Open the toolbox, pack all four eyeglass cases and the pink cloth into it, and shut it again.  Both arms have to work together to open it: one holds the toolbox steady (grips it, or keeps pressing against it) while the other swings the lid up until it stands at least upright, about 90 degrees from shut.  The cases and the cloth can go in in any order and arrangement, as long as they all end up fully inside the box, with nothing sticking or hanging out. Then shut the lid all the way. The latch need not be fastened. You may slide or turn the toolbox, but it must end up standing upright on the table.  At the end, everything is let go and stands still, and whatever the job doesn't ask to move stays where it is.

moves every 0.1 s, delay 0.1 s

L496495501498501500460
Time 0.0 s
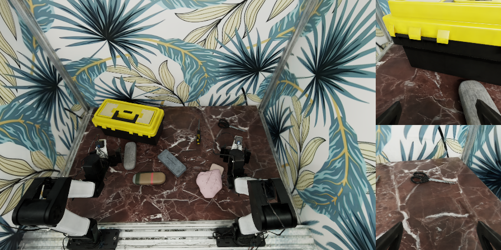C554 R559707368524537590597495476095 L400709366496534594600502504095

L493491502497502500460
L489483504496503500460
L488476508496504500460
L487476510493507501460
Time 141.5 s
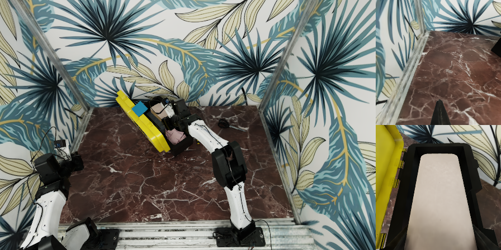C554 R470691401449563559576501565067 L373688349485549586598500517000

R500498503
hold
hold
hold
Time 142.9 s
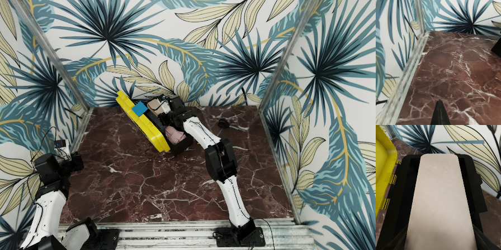C554 R465695410448561560576501565067 L373688349485549586598500517000

R493517504496500497490
R493520503496500496490
R493523502496500496490
R494523501496501496490
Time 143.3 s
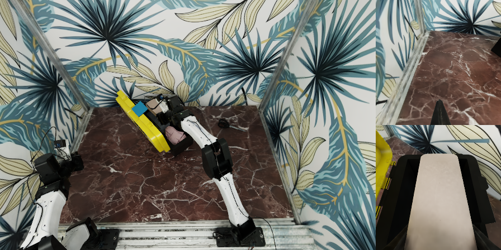C554 R462698414448562559576501565067 L373688349485549586598500517000

R496521500496501496490
R498516499497501497490
R500513498497501497490
R500513498498501498490
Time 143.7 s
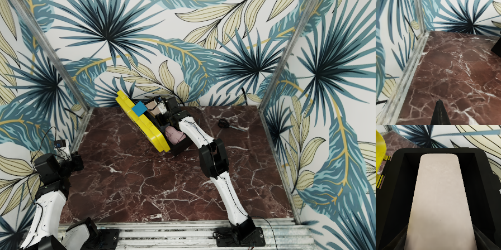C554 R460702414449564558575501566067 L373688349485549586598500517000

R500516499498501497490
R499519499498501497490
R499521500497501497490
R499520499497501497490
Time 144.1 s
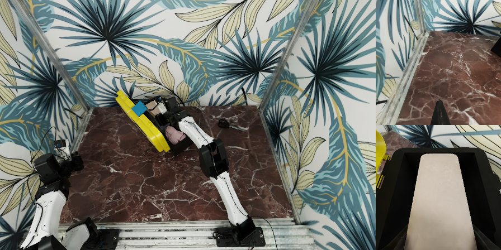C554 R460703415449564558575501566067 L373688349485549586598500517000

R500519498497501497490
R501518497497501497490
R501514496498501497490
R501510496498501498490
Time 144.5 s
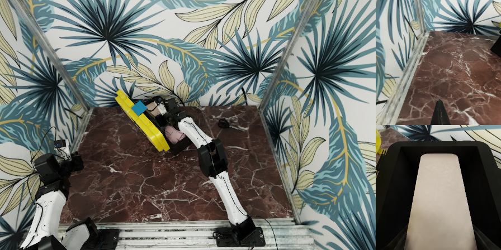C554 R460705415449564557576501566067 L373688349485549586598500517000

R501508496
R501507497
R501506497
R501504498
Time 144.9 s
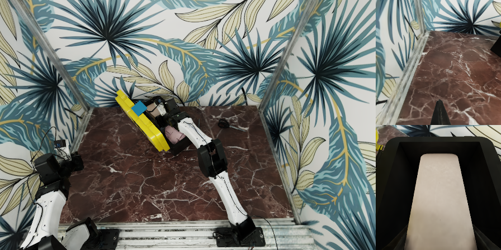C554 R460707415450565557576501565067 L373688349485549586598500517000

R501503499
R500498500
R500497500
R500497500
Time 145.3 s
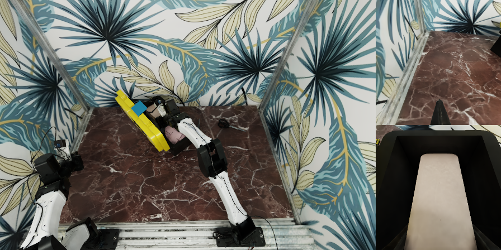C554 R460708414451566557576500565067 L373688349485549586598500517000

R500497500
R500497500
R500498500
R500498500
R500498500
R500498500
R500498500500500500514
R500499500500500500508
hold
R500500499
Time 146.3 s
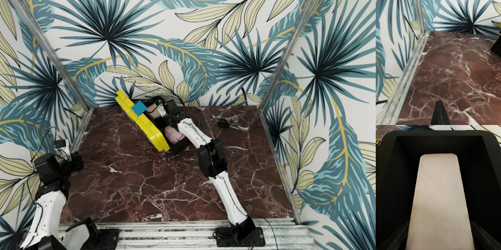C554 R460708414451566557576500565075 L373688349485549586598500517000

R502489497
R504478495
R508471492
R511463489501500500500
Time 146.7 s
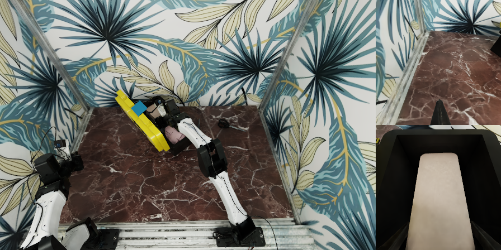C554 R460708414452567556576501565075 L373688349485549586598500517000

R514461490
R516469489503500499500
R517482490
R518492490501499498500
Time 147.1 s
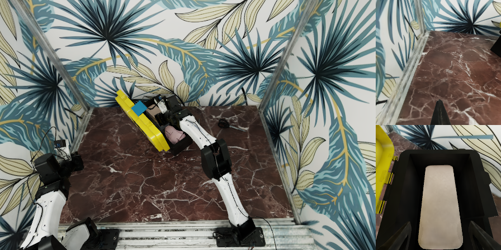C554 R463696410450565558576500565075 L373688349485549586598500517000

R522490489503499498500
R527484487505499498500
R529476488507499498500
R528472490510499499500
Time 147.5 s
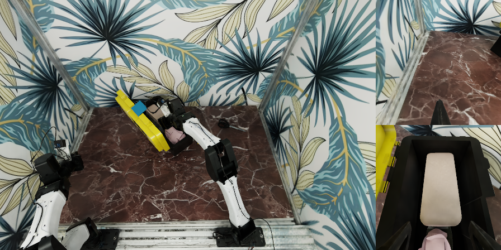C554 R469697404452567557575498566075 L373688349485549586598500517000

R531474486511498499500
R534479481511498497500
R527484487509498498500
R527483487510498498500
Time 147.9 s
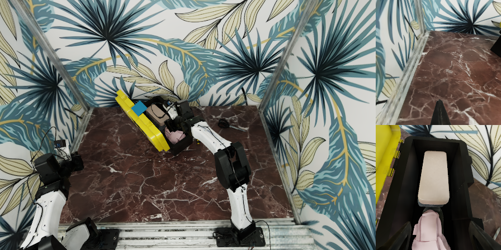C554 R478691398453563561574491567075 L373688349485549586598500517000

R529484483511498497500
R529490480509498496500
R530487478511498496500
R530486477513499496500
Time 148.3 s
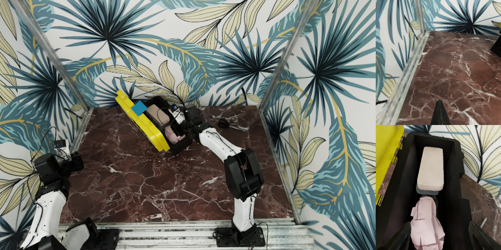C554 R485688392453559565572484567075 L373688349485549586598500517000

R528491477512499496500
R527492476513499495500
R526493475514499494500
R525497475513500494500
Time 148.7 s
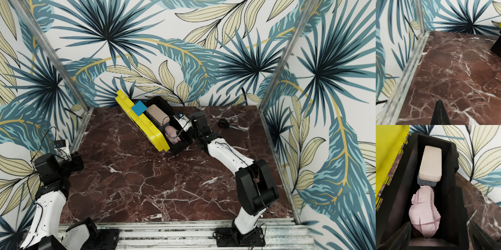C554 R493687381453555570570475567075 L373688349485549586598500517000

R522499473514500493500
R519500470515500492500
R517503470514500492500
R508504468515500491500
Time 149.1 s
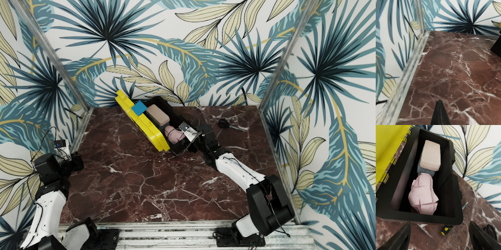C554 R500688370457550575568462563075 L373688349485549586598500517000

R501505468517501490500
R498507468516502489500
R494508470517503488500
R491506474518505487500
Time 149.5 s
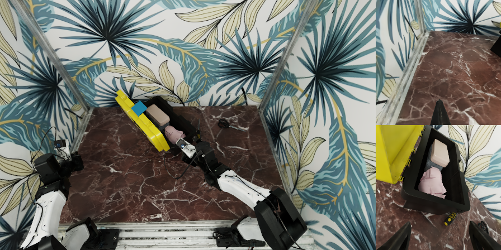C554 R497692358459543580561448559075 L373688349485549586598500517000

R493505481516506489500
R490505484515507488500
R487507486515509488500
R488510487512508488500
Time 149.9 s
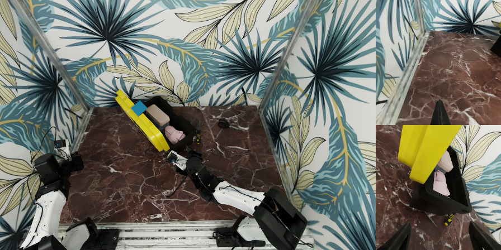C554 R489693350463534586555433550075 L373688349485549586598500517000

R486514487512508487500
R485511490513510487500
R487509493512509488500
R480505494513508488500
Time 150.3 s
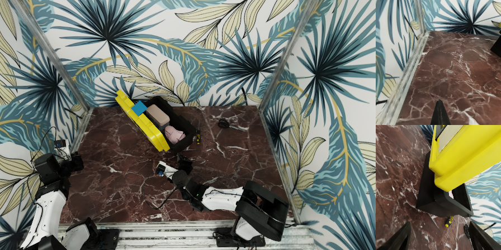C554 R481700343469531590545421542075 L373688349485549586598500517000

R476498498515509489500
R481497500512508492500
R478500500511508490500
R477500503512509488500
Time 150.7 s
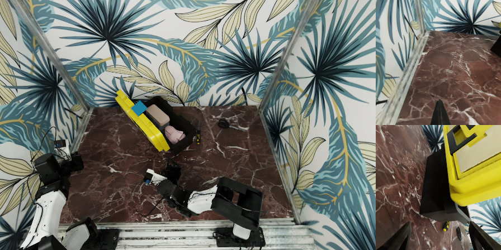C554 R472700341475523594538413531075 L373688349485549586598500517000

R481501503510507490500
R478503505510506487500
R477502510511507485500
R478501511509506488500
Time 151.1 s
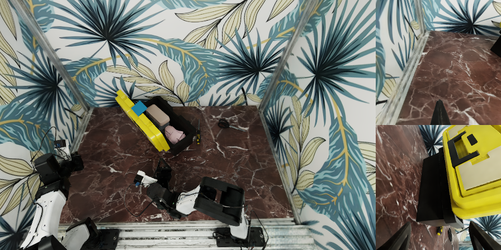C554 R462700343481514597530407520075 L373688349485549586598500517000

R477502514509505486500
R478500519509506484500
R476499522509506485500
R478500528509506483500
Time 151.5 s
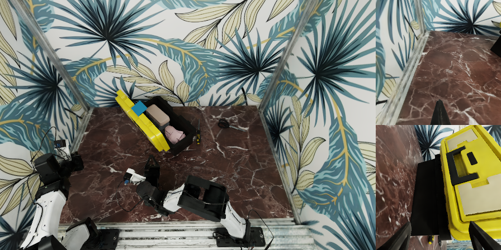C554 R451699347485507599521403510075 L373688349485549586598500517000

R482500532508506482500
R482499539508506482500
R490502528506505486500
R490502528505504485500
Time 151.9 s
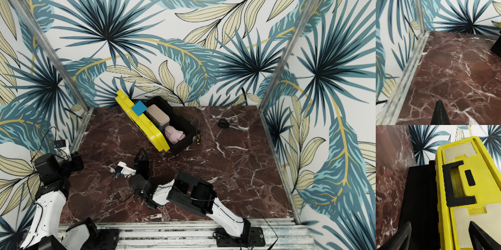C554 R444696357490500600510400500075 L373688349485549586598500517000

R488503529505503485500
R484502533505503485500
R489505528504502487500
R492508524503501487500
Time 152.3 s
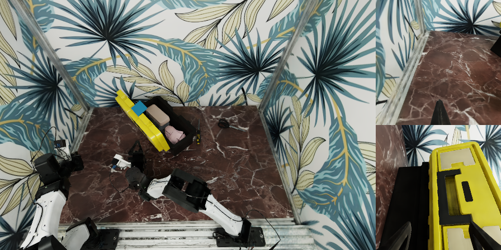C554 R439693365494494600501400494075 L373688349485549586598500517000

R492509520502501488500
R491508519502500489500
R493509517502500490500
R495511515501500491500
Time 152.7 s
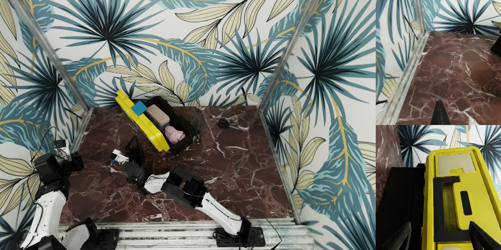C554 R436691370494491599495401491075 L373688349485549586598500517000

R496513514500500491500
R496513513500500492500
R496513513500500492500
R495514514500500492500
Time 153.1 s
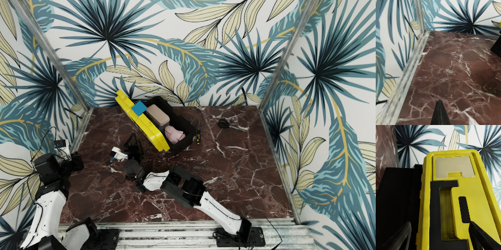C554 R435690372495489599492401489075 L373688349485549586598500517000

R497516512499500492500
R498517509499500493500
R499518506498500493500
R499517506498500494500
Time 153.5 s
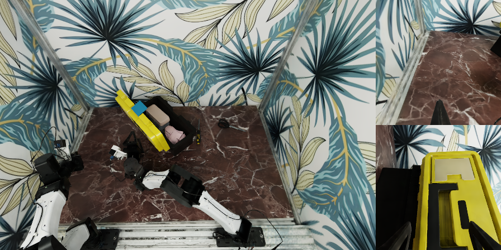C554 R434690374495489599490401488075 L373688349485549586598500517000

R499517506498500494500
R500517505498500495500
R500515505499500495500
R500510503499500496500
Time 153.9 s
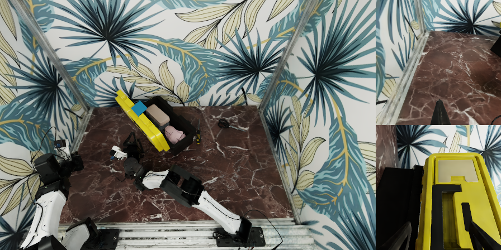C554 R434693375495490599487401489075 L373688349485549586598500517000

R500504502
hold
R500497500
R500497500
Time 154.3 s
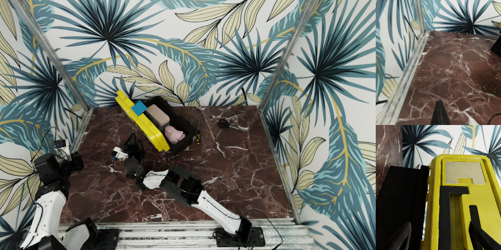C554 R434694375494491599484402490075 L373688349485549586598500517000

R500497500
R500497500
R500497500
R500498499
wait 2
R505497506500499501493
R509496512500499502493
R513495518499499502486
R515494520499499502486
R512493515499499502490
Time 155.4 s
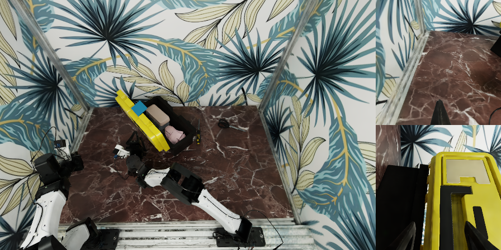C554 R437695381495491599484402490057 L373688349485549586598500517000

R508490510
R505487507500498503500
R506486507500499503500
R506485507500499503500
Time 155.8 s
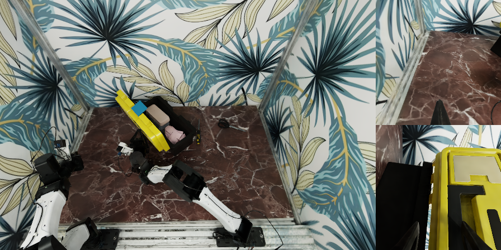C554 R438696384493492599484402491054 L373688349485549586598500517000

R507483508501499503500
R509482509501500504500
R511481511501501504500
R511481509501502504500
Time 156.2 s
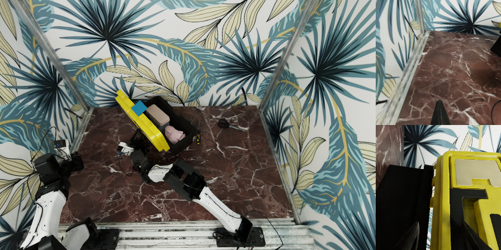C554 R438697385490493599483402491054 L373688349485549586598500517000

R512480508501503504500
R512480507501503505500
R512480507501503505500
R512479507501504505500
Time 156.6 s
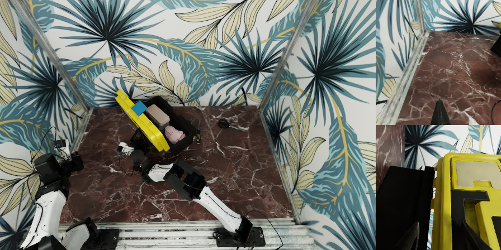C554 R437697385489493599482402491054 L373688349485549586598500517000

R512479507501504505500
R512480506502504505500
R512483506502504505500
R510489504502503504500
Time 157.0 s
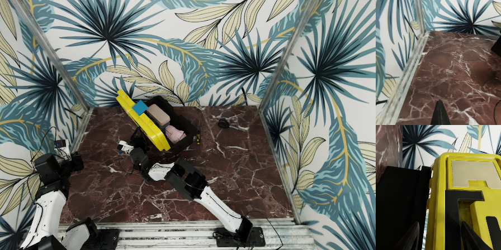C554 R440692387492492599485402491054 L373688349485549586598500517000

R501499498
R498504496
R497505496
R497505496
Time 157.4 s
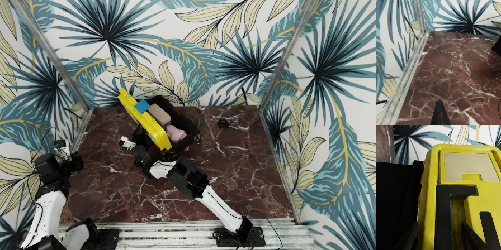C554 R441691388493491599487401490054 L373688349485549586598500517000

R497505497
R497506497
R497506497
R497506498
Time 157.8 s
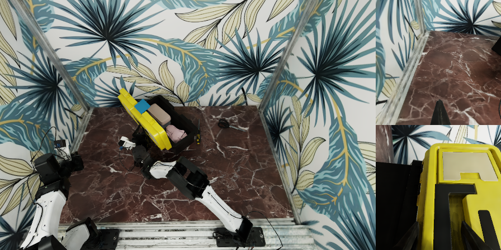C554 R441691388493490599488401490054 L373688349485549586598500517000

R498505499
R498505500
R499505500499500498491
R499505500499500498491
R499505500499500498482
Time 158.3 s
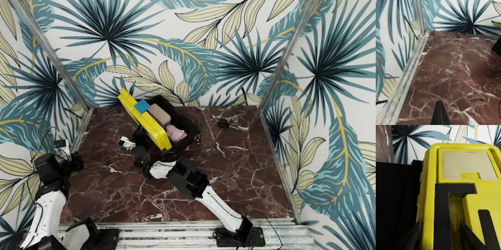C554 R441691388493490599488401490046 L373688349485549586598500517000

R498505500499500498482
R499503500499499499482
R498500500500499500484
R498500500500499500491
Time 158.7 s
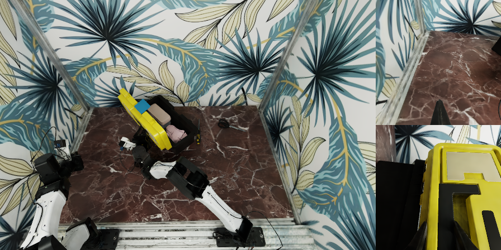C554 R442692388494492599486401491034 L373688349485549586598500517000

R498500500500499500491
R498500500500499500491
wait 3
R500499501498500503490
R501498501496500505490
R502495503491500510490
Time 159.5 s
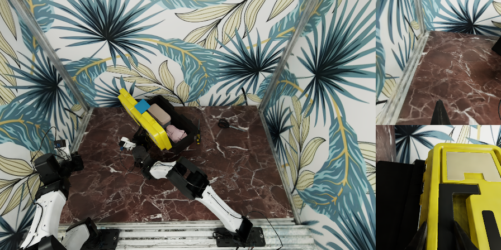C554 R441692388494492599487401491034 L373688349485549586598500517000

R503493504487500514490
R505492505483500518490
R505491505481500520490
R506491505480500521490
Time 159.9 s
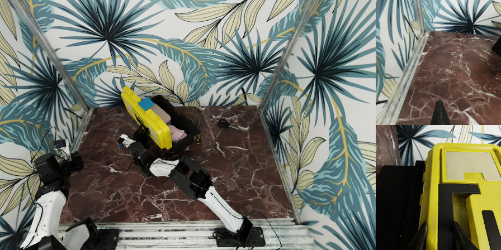C554 R443690389495503600502400503034 L373688349485549586598500517000

R506491505480499522490
R507492505480499522490
R507492505480499522490
R508493505480499522490
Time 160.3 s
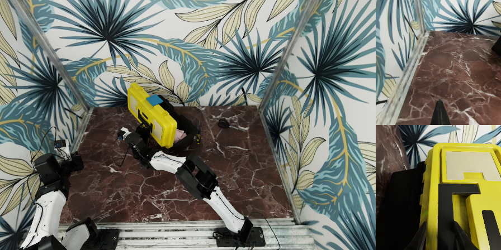C554 R444688391493519598522405521034 L373688349485549586598500517000

R508494505479498522490
R509495505479498522490
R509496504479498523490
R509497504479498522490
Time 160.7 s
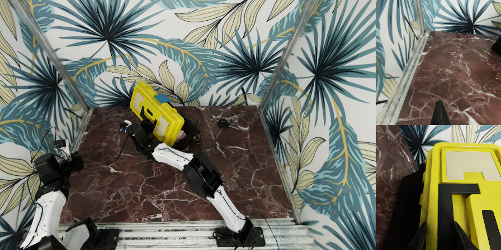C554 R447687393488535593541416536034 L373688349485549586598500517000

R509498504479498522490
R508499503479498522490
R509500503479498522490
R508501502479498522490
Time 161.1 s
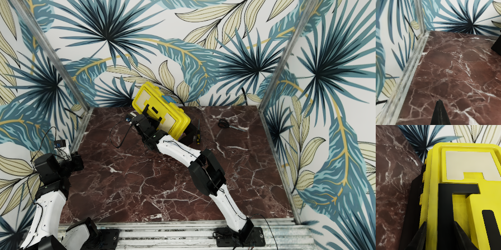C554 R449687396479547586558435550034 L373688349485549586598500517000

R508502502479498522490
R507503501479498522490
R507503501479498521490
R506504500479498520490
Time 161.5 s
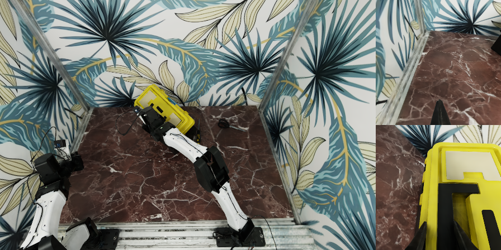C554 R452688399468557576570460559034 L373688349485549586598500517000

R505505498481497519490
R502503496486497513490
R500504496487497512490
R501504496487498512490
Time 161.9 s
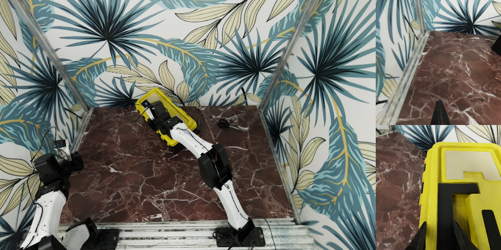C554 R454689400458561567575481564034 L373688349485549586598500517000

R501503497489498509490
R499504496490498509490
R499504497490498509490
R499504497491498507490
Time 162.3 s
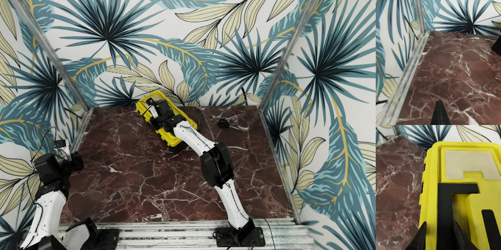C554 R455690401453562563576493565034 L373688349485549586598500517000

R498503496492498506490
R497502496495498504490
R498502496496498503490
R496501495496498503490
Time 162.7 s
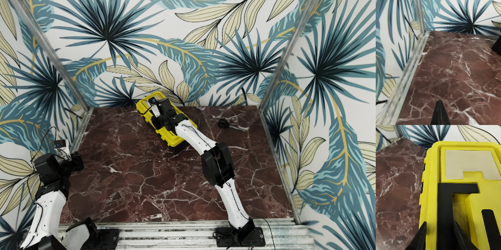C554 R456690401450563560576499565034 L373688349485549586598500517000

R496501495496498503490
R496501495496498503490
R496501495497498502490
R496501496497498502490
R496502497498498501490
R497502498
